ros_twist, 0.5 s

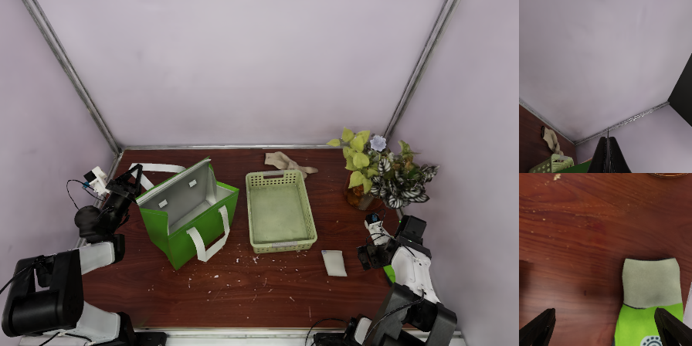R 251 -416 58, 43 -5 -90, 23 -96 16, 92. L 400 295 281, 88 -37 29, -37 -15 92, 3. Camera -107 -59 885, 63 1 -77, 1 -100 -1

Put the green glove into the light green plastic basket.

right_twist: {linear: {x: 0.003, y: -0.028, z: -0.018}, angular: {x: 0.01, y: -0.01, z: -0.09}}
right_gripper: {position: 0.092}
left_twist: {linear: {x: 0.010, y: 0.009, z: -0.008}, angular: {x: 0.00, y: 0.00, z: 0.00}}
left_gripper: {position: 0.000}
